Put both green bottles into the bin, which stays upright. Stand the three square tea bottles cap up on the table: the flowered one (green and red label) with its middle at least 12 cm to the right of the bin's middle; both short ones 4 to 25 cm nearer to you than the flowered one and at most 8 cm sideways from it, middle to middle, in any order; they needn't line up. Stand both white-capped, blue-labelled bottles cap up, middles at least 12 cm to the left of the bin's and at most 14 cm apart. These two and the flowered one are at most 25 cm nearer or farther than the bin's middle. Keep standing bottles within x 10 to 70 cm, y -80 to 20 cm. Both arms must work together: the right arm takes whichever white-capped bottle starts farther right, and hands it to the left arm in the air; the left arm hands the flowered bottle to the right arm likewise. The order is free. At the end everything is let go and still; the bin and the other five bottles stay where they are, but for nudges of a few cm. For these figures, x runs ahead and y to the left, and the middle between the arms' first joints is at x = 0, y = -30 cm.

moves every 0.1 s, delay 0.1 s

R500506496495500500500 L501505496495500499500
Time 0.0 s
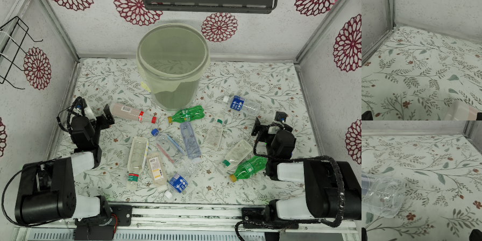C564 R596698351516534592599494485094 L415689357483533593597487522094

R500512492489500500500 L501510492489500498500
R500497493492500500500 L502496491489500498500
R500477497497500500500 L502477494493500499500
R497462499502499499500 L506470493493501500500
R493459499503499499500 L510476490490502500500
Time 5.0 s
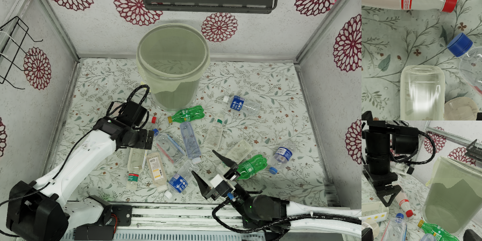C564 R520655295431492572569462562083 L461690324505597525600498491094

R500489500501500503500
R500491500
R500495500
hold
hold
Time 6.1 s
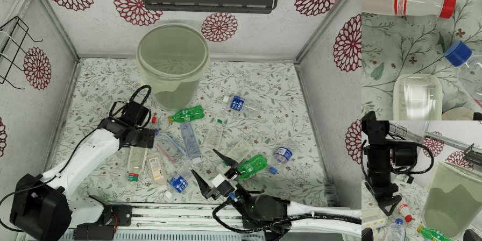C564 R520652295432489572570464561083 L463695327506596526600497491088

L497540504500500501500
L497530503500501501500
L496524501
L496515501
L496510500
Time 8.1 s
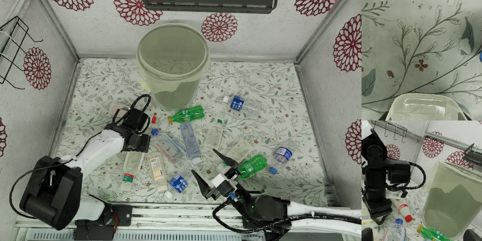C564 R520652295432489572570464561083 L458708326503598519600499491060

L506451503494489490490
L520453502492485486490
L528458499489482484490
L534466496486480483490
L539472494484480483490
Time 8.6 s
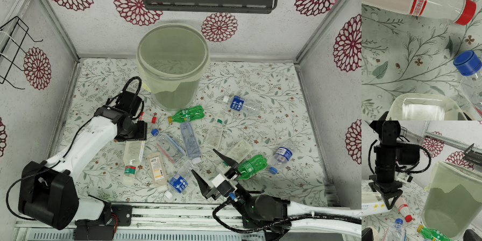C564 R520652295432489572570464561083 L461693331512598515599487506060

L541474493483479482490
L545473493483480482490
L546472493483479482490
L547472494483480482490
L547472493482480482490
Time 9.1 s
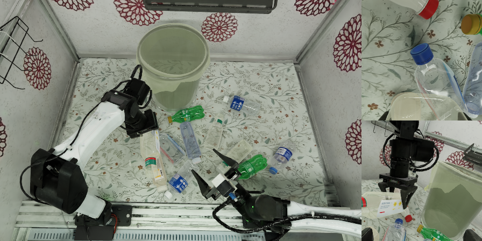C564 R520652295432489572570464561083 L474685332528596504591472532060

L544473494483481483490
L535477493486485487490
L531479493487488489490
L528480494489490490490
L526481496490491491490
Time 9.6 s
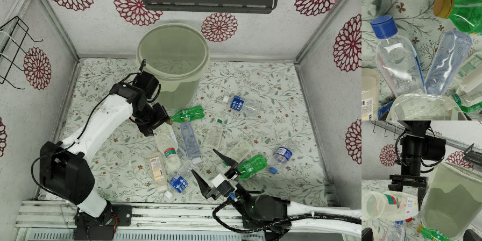C564 R520652295432489572570464561083 L486680332542591497578466552060

L524482495491492491490
L520483495493494493490
L518484495494496494490
L518485496495497494490
L518485496495498494490
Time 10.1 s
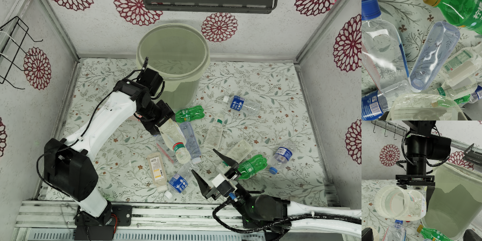C564 R520652295432489572570464561083 L491677333548588495572465560060

L517486496495498494490
L517485497496498495490
L514487496496499495490
L512488495497499496490
L510489494497500497490
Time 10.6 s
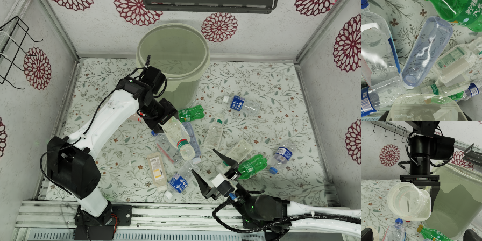C564 R520652295432489572570464561083 L494676334550586494569464563060

L509489494497500497490
L509489494498500497490
L509489494498500497490
L508491495498500497490
L505493496
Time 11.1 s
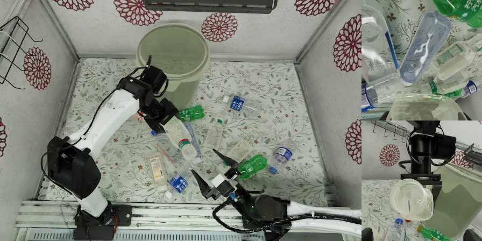C564 R520652295432489572570464561083 L495675333551585493569464563060

L502497498
hold
hold
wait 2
R488495505500498502500
R476490511501495504500
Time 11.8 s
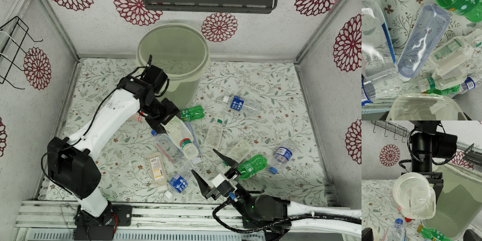C564 R520652295431489572570464561083 L496674332553584491568464564060

R477488509501495505500
R477489511501496505500
R481486510500496506500
R481483513500498506500
R483487512500498505500
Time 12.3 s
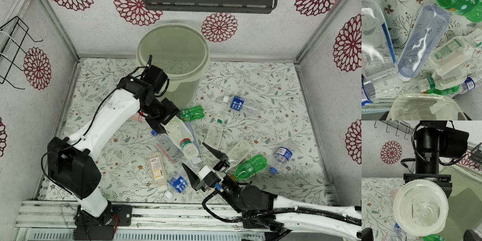C564 R512653301431491572568461562083 L496674332553584491568464564060

R486490509500498504500
R489492508500499504500
R491492507499499504500
R492492507499500504500
R493492507499500504500
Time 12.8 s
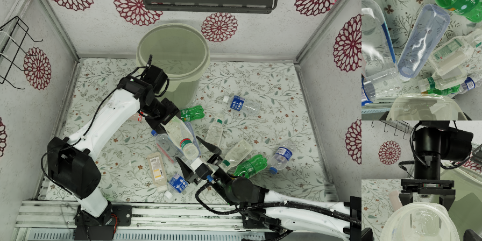C564 R508653305431492572568461562083 L496674332553584491568464564060

R492494508500500503500
R493494508500500503500
R494494505500499503500
R496492502500499504500
R497492500500499504500
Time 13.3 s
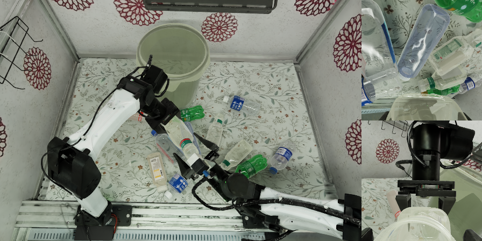C564 R506653308432493573569461561083 L496674332553584492568464564060

R497493500500499504500
R497493500500499504460
R497493500500499504460
R498494500500499503461
R497495499500499503476
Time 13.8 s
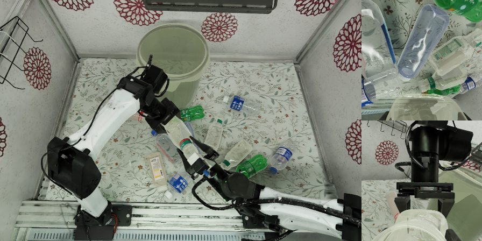C564 R506652308432492573570461561049 L496674332553585492568464563060

R497495499500499503476
R498495499500499503476
R499494499
R499494499
R499495499
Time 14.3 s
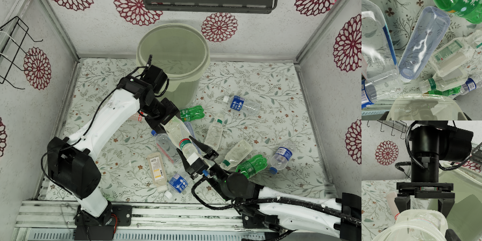C564 R506652308432492573570462561049 L496674332552585492569464563060

R499495499
R499495499
R499495499
R500495500
R500495500
R500495500
R499495499 L502499500
R499495499
R500496499
R500496500 L502499500
R500496499 L502499500
R500496499 L502499500500500499529
R500496499 L502499500500500499529
L501499500501501500520
R503517502499502492490 L495502501501501503500
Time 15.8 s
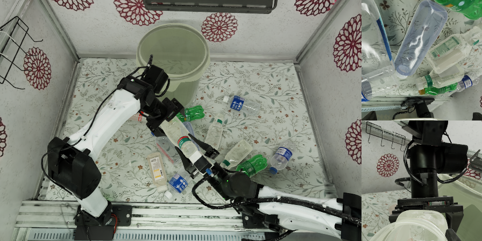C564 R505647308431485571571468562049 L498673332555583491566463565087

R503518502500502491490 L493503500501501504500
R503518502500502492490 L493503500501501504500
R504519502499503491490 L492504496500502504500
R504519503499504491490 L490504492498503505500
R509516500499504492490 L485495488496503505500
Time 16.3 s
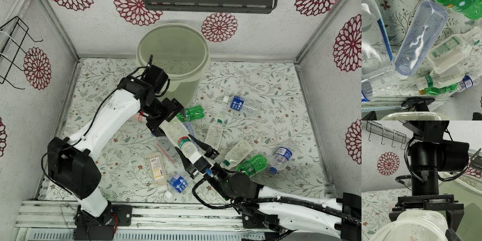C564 R505648308431487571571467562049 L497673332554584491567464565087

R514514496499504494490 L479487485494503505500
R517515492499504494490 L476474494497502503500
R516516490498503494490 L475465503501502501500
R514517491498503493490 L475465508503501500500
R515524492496503490490 L477472507505504501500
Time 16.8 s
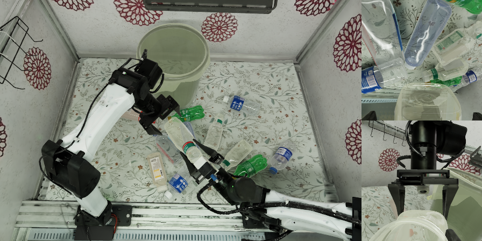C564 R509650304430488571570465563049 L492664331552585490570465563087

R517531492494503487490 L479480505506508502500
R522532500490505485490 L480489503509513504500
R526530508487506485490 L481495503513517505500
R529523521485508487490 L483503500514518506500
R530516531484510488490 L485505499515519506500
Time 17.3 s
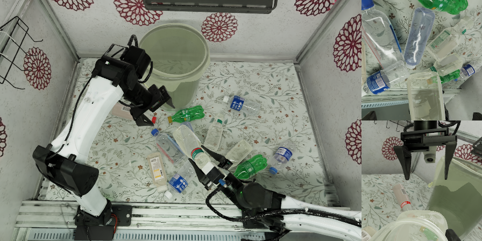C564 R516654302431498572568464564049 L486656333551586495576457548087

R522510527486507490490 L487504498513515505500
R520507525486505491490 L489503499514515505500
R520507526486504492490 L491504500514515504500
R522504528486505493490 L492505500514515504500
R523501528487504494490 L492506501514515504500
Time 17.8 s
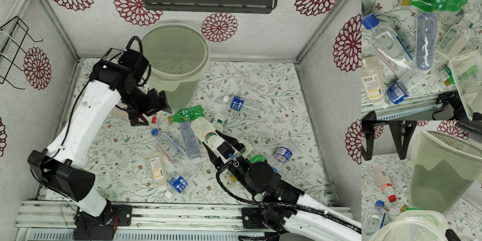C564 R528652315441513580574468559049 L483657332547588497586456527087

R521502527486503494490 L493506502515515504500
R521505527486503494490 L494506501515515504500
R522506526486502495490 L496506501515516504463
R524505526487501495490 L497506502515516504463
R525504526488501496490 L497506503515516504481
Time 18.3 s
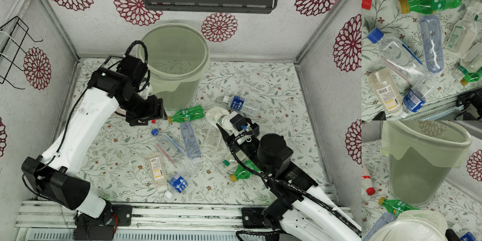C564 R539650329450526583578473556049 L482660330543590501590457505060

R524503526488500496490 L497507504515516504500
R524504525488500496490 L498507504515516504500
R525504526489500495490 L498507505515516504500
R526505526489500496490 L499507506516516504500
R526506526489500496490 L500507507516516504500
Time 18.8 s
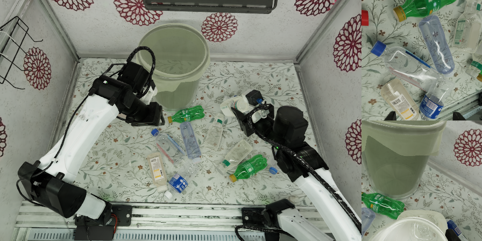C564 R552648342456537582582478553049 L481663330541591506590461482051

R526506526489500496490 L500508507516517504500
R526507525488499497490 L501508509516517504500
R527508525488499497490 L501508510516517504500
R527509524488500497490 L502508511516516504500
R527510524488500497490 L502508512516516503500
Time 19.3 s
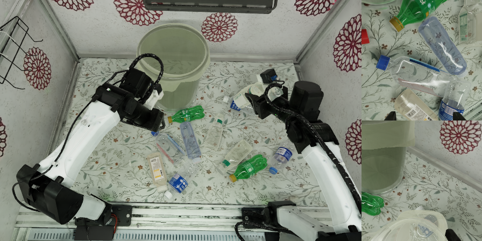C564 R565648355461546580584482551049 L482668330538592511586469460051

R526511524488500498490 L503508512516516504500
R527511524488500498490 L503507513516516504500
R527514524487500499490 L504507514516517504500
R527515524487499499490 L504508515516517504500
R526516523487499499490 L504508515516516503500
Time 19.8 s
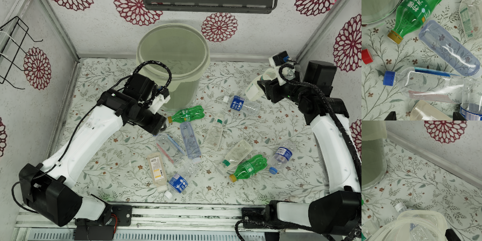C564 R577648368465555576586486550049 L483672333537591516577479440051

R526519523487499499490 L505509516516516504500
R525521522487500500490 L505509517517516504500
R525522521487500500490 L506508519517516504500
R525524522488500500490 L506509520516516504500
R525525523489500500490 L506509521516516504500
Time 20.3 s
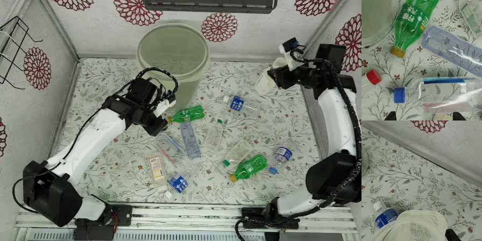C564 R588651380467561572587490549049 L484676336537590521566491426051

R525527523490500500490 L507512521515516504500
R516523513491499500490 L505512517511512504500
R515524513493499500490 L505513519512512504500
R516524517495499500490 L506513522513513505500
R518524522497500500490 L506514524514514505500
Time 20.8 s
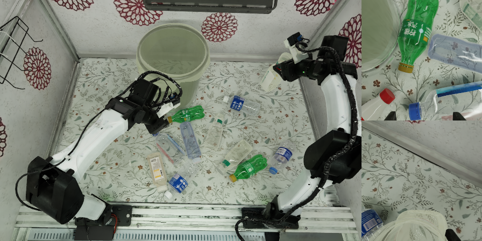C564 R598657391469566569588492547049 L487679341538588528551505414051

R515533515495500500490 L506517526513514505500
R508536506495500501490 L505517525512513505500
R504532502496499500490 L504516524512511504500
R502527500497499500490 L502512519509508503500
R501525498496499501490 L501510515507506502500
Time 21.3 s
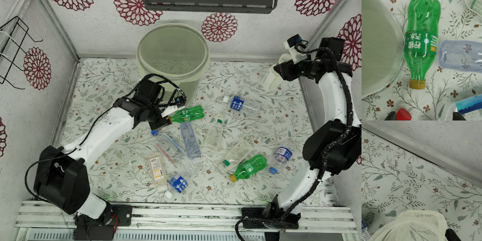C564 R603665396470567568588492547049 L489684347539586532536518409051

R501524497495499501490 L499509513505504502500
R501524495495499501490 L498510512504503502500
R501524495494499501490 L497510511503502502500
R500525494494499501490 L497510511503501501500
R500523494494499501490 L496510510503500501500
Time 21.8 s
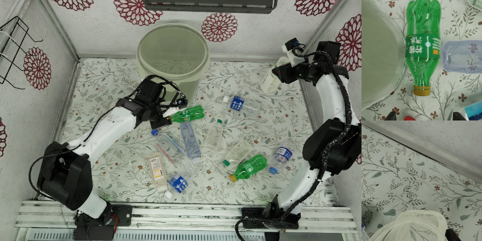C564 R603669396470567568588493547049 L490686349539586533530522407051

R500526493494500501490 L496510510
R500523493494500501490 L495510509502500501500
R500518494495500501490 L495509509
R501512496496500501490 L495508508
R501511496496500501490 L495507507
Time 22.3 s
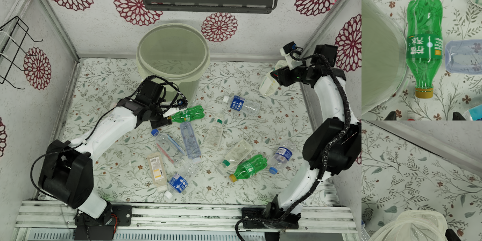C564 R603673395469569566588494547049 L491687350539586534528524407051

R501511496496500501490 L496506507
R501512495496500501490 L496506506
R500512495496500501490 L496506505
R500511496496500501490 L498504503
R500508497497499501490 L499501502
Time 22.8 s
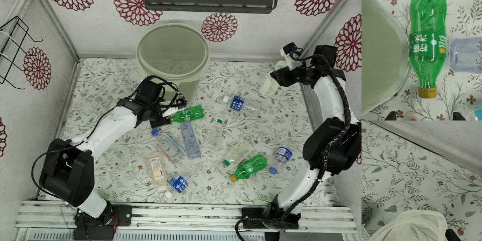C564 R603674395469569566588495547049 L490689351539585535529525407051

R500506498
R500504499
hold
R499498500
R499496501
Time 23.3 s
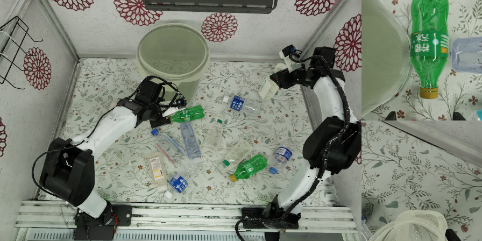C564 R603676394468571563588497547049 L490689352539585535529525408051

R499496501
R500496501
R500496502
R500497502
R500497501
hold
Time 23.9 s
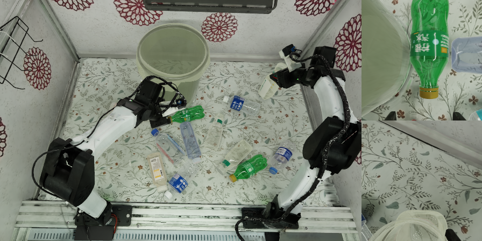C564 R603676394468570563588497548049 L489689352539585535529525408051

hold
hold
R500500500500500500534 L503506508504498500500
R500500500500500500534 L507513517508497500500
R499501499499500500525 L509527516507497501500
R498502497 L511539510504498502500
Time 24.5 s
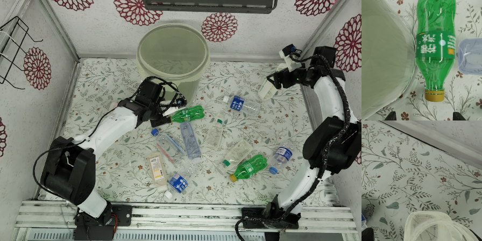C564 R603675394468570563588497548081 L489691354537584539530529409051

R499502497 L510529505503499501500
R500499490497499500500 L511524504502500500500
R500495483495498501500 L511521505
R505483476496499501500 L510521504501500499500
R510469472 L508522499
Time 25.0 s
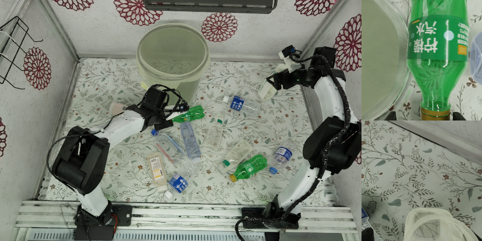C564 R603676392467572561587499549082 L491704356534585540531530410051

R511463474 L507514499
R510455473503498498500 L507506499
R507454471504496496500 L507502499
R502463466503492494500 L506502498
R498470462502489492500 L506503497
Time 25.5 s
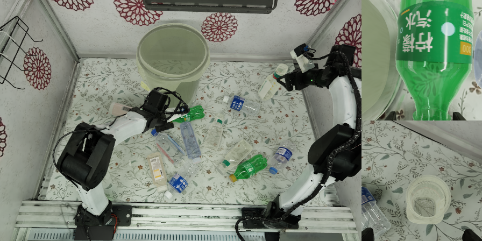C564 R608666384467572561587497549082 L491708357534585540531530410051

R489480458500485490500 L505503497499500500466
R483488455499483488500 L504503497499500500466
R478498453498481488500 L501504496498500501482
R476506453496481487500 L498505494496500502489
R475510455496480487500 L498498493496500502489
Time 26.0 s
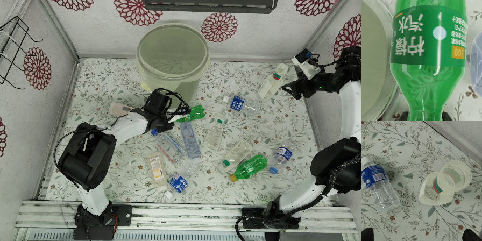C564 R605660371466575557576486564082 L492708356535585540531530410029

R473513457496480486500 L497491493496500502489
R473514457496480485500 L498482495497500501490
R474514457496480485500 L499474498
R475513458495480485473 L499469499
R476515458495481485473 L500465499501501500490
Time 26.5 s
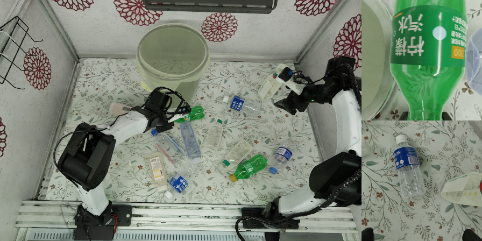C564 R595664358464581546555479581075 L492707355533587537531527409029

R476516457495481484486 L498466492502501501490
R477517456494482484500 L497468486501502502490
R478515458495482484500 L496464476501504503490
R479516460495483485500 L494462469500506505490
R487513468495488488500 L494468473500505504490
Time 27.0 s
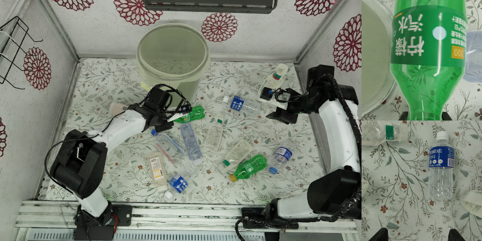C564 R583668346468588535529475592055 L492699351532588536529528408029

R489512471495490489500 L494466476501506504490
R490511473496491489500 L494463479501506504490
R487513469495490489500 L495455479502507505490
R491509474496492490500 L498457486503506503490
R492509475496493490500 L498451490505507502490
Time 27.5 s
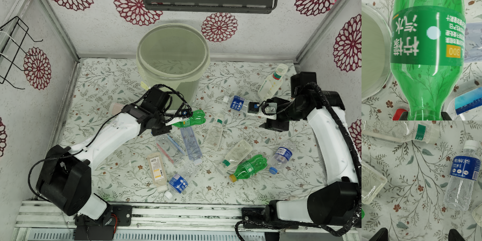C564 R576672339472592528512475596055 L491688343530589534521529407023

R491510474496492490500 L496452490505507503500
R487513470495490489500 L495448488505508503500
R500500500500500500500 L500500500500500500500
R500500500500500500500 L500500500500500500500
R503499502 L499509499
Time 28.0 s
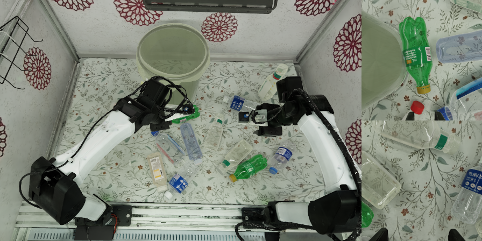C564 R571673335475594525502475597055 L491676342531587537516533407018

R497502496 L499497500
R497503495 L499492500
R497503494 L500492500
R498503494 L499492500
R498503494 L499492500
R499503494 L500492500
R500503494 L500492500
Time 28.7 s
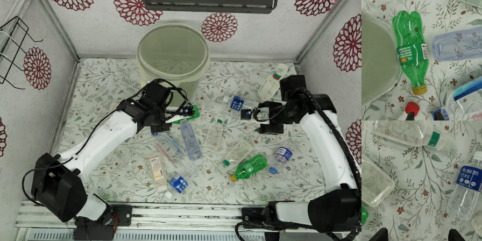C564 R572673336475593526503473596055 L491679342530589535516532407018

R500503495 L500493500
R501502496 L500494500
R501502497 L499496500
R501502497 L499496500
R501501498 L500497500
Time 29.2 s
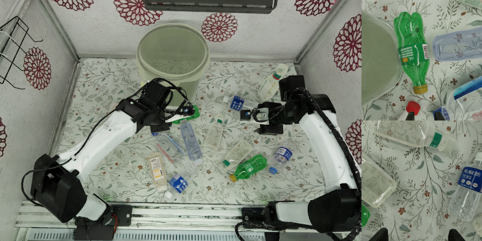C564 R571673336475593526502474597055 L491678342530588536517532407018

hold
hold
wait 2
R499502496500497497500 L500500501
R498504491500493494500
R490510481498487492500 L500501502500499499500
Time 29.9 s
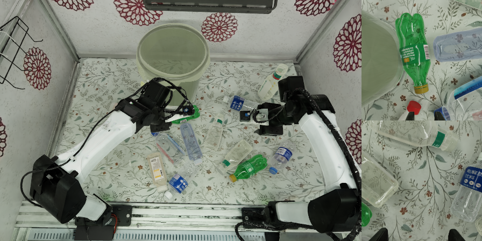C564 R571674335475594524502475597055 L491677342531588536517533407018

R484513472498483490500 L500502504
R479514467497480489500 L499505506500497498500
R478514466497480489500 L499508507500496498500
R487509478498486491500 L499509507500496498500
R487511478498487491500 L496515509499494498500
